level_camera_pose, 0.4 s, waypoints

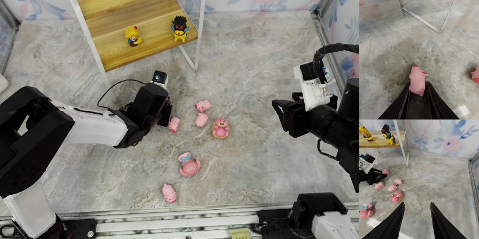R 244 508 301, -30 57 77, 93 0 37, 49. L -58 687 401, 23 65 72, 95 1 -31, 36. Camera 701, 0 89 45, 100 0 0
R561627325470557577593500537049 L485672350523565572595501469036

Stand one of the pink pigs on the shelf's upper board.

L485671352524564573595500469025
